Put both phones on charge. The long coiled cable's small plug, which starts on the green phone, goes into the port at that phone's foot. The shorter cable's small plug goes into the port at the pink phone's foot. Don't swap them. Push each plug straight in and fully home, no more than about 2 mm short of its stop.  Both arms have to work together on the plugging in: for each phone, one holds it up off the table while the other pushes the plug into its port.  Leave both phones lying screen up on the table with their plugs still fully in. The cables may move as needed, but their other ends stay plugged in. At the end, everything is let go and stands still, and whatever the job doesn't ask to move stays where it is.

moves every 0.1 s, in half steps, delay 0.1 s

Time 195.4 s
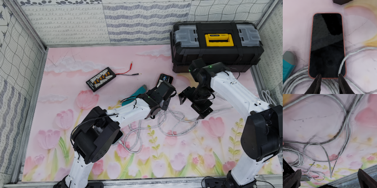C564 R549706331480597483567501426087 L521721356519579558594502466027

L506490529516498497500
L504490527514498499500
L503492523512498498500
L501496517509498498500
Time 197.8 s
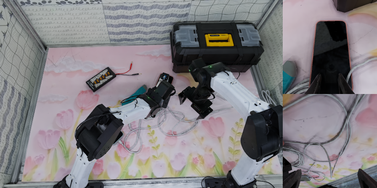C564 R549706331480597484567501426087 L521723362519574564595504468027

L509506511501502494500
L509502508
L509500508
L508502506
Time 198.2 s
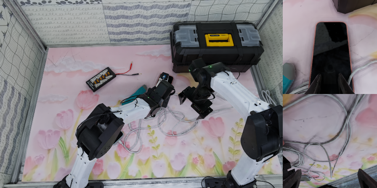C564 R549706331480597484567501426087 L521724363520574565595503468027

L508500506
L508502506
L508500506
L505500506
L504502505
hold
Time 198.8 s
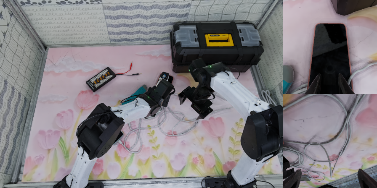C564 R549706331480597484567501426088 L522724363521573565595502467027

hold
hold
hold
L499500498501500502540
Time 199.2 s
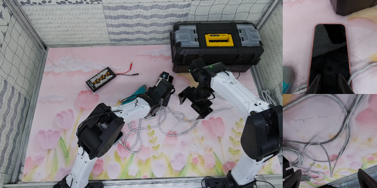C564 R549706331480597484567501426088 L522724364521573565594502467027

L499502498501500502540
L494502499500500503540
L492502496500498503523
L492502496498498504513
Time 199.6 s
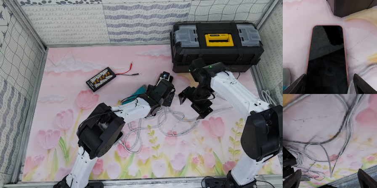C564 R549706331480597484567501426088 L523724364523572565594500466080

L492500496
L495496497
L497494500
L500492500
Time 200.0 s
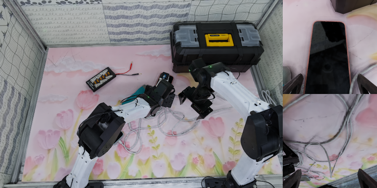C564 R549706331480597484567501426088 L522725363522574564594502466087

L500498500
L501502502
L503506500
L504512502
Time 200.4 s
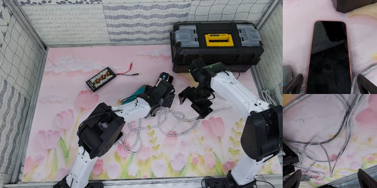C564 R549706331480597484567501426088 L522725364521574564594502467087

L504518502
L504518502
L504516502
L503514500
L502514499
